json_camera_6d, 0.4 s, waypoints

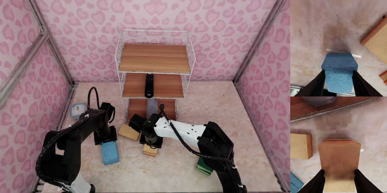R 36 235 881, 6 47 88, 97 18 -17, 56. L -193 233 886, 0 63 78, 97 -21 16, 60. Camera 885, -1 -64 -77
{"right": {"position": [0.036, 0.235, 0.881], "rotation": [0.240, -0.864, 0.443, 0.969, 0.183, -0.169], "gripper": 0.056}, "left": {"position": [-0.193, 0.233, 0.886], "rotation": [-0.261, -0.749, 0.610, 0.965, -0.205, 0.161], "gripper": 0.060}}

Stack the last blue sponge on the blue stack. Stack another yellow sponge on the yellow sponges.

{"right": {"position": [0.038, 0.228, 0.871], "rotation": [0.229, -0.863, 0.450, 0.971, 0.170, -0.168], "gripper": 0.094}, "left": {"position": [-0.197, 0.219, 0.874], "rotation": [-0.259, -0.758, 0.599, 0.966, -0.199, 0.166], "gripper": 0.094}}
